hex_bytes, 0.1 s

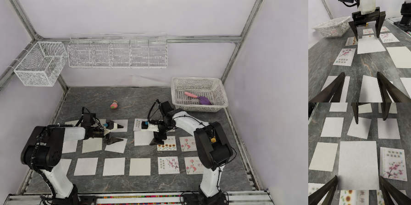R -11 812 417, -62 78 -8, -10 2 99, 88. L -179 811 434, 93 34 14, 9 14 -99, 71. Camera 883, 1 78 63, 100 -1 0

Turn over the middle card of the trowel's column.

80080C8027F67FF7FD11C84B864823840830A96380
